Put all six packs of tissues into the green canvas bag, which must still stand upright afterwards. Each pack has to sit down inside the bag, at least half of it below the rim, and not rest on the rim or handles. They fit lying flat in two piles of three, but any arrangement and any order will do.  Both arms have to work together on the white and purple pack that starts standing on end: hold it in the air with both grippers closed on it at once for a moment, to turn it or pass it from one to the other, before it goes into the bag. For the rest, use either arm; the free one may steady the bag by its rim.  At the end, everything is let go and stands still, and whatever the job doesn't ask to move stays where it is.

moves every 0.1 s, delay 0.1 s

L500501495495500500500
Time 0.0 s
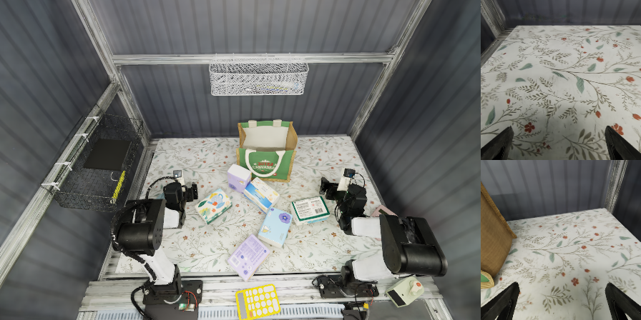C551 R597695381503530595599510494090 L431710383486544589599505513090

L499502490491500500500
L502484483487500502500
L505462481486500504500
L522453470481504507500
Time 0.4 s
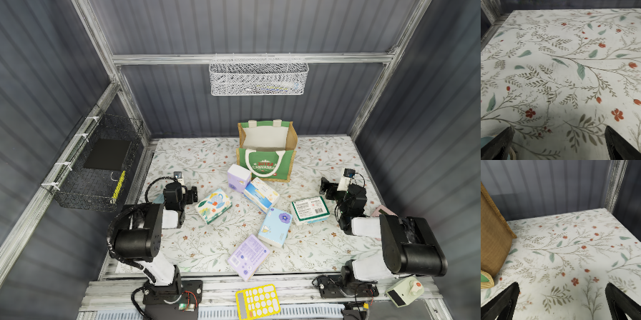C551 R597695381503530595599510494090 L431710379486553584599506513090

L537460458475509510500
L552485441467513512500
L555504430463515514500
L556513426462517513500
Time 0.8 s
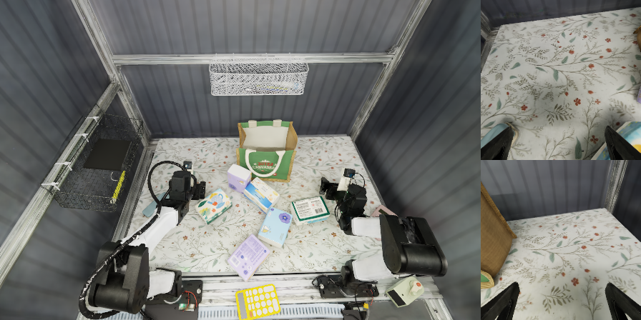C551 R597695381503530595599510494090 L447693371493563577599514498090

L554511427464516512500
L553506429467515509500
L553506431469514508500
L552509430468513509500
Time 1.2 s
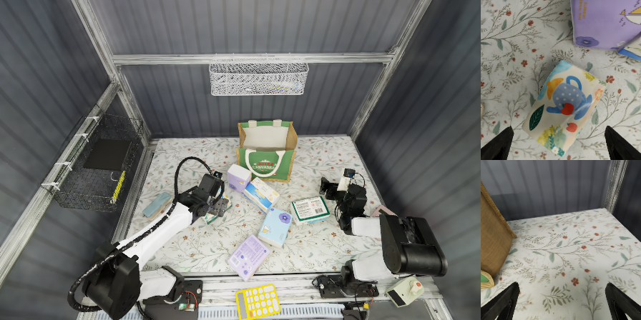C551 R597695381503530595599510494090 L470694351503584554593517468090

L552510429468513509500
L553507429469512508500
L553505429470512508500
L552503432473511507500
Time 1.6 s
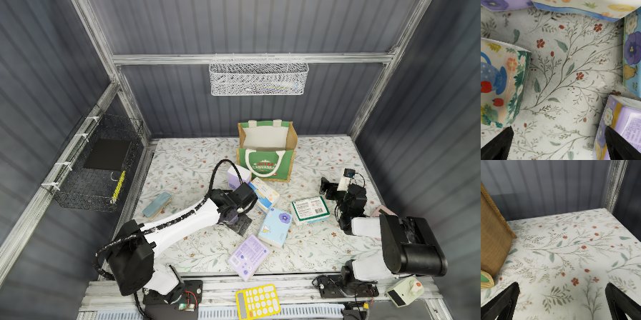C551 R597695381503530595599510494090 L492697331504596526583512445090

L551502435475510507500
L539501452482507506500
L528500467488505505500
L510498482493501504500
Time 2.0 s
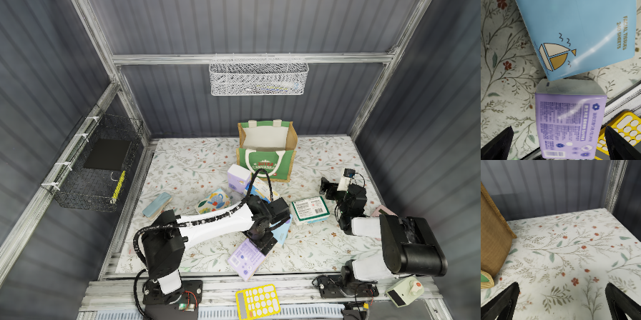C551 R597695381503530595599510494090 L511698314502600505573502432090

L500497491496499503500
L495496495497498503500
L495497496498498503500
L496497497499499503500
